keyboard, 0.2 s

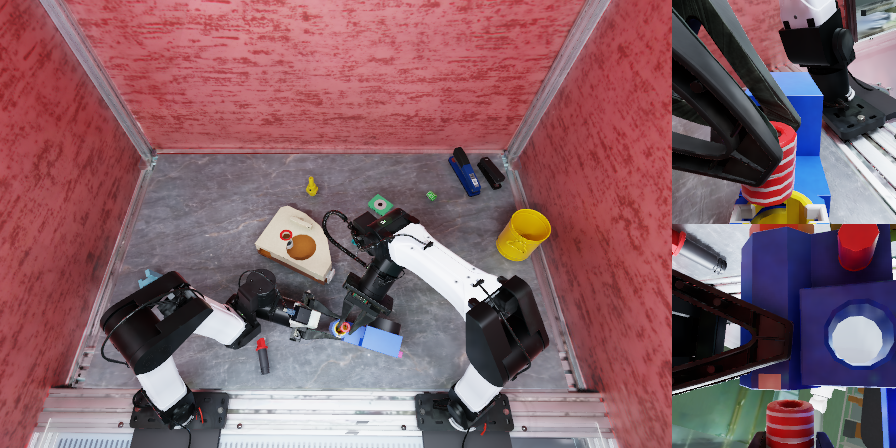R 17 751 224, -50 66 -56, 85 23 -48, 19. L -1 800 232, 96 10 -27, -29 24 -93, 36. Camera 924, -1 85 52, 100 1 0

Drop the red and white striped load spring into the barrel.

R> f1 x19 L> x36
